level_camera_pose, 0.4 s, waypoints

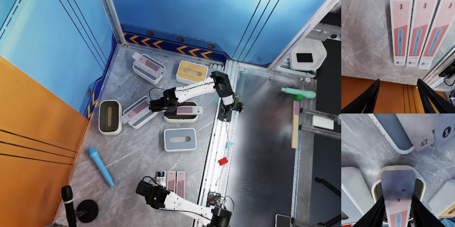R -2 1205 382, 0 99 11, 0 -11 99, 48. L -53 1160 -88, -4 99 -16, 100 4 -4, 76. Camera 1299, 0 96 29, 100 0 0
R499801345500599511500489599048 L487790228496599484600504496076

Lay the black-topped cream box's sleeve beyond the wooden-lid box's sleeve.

R499789345501599512500488599037 L486788229484597481599517502076
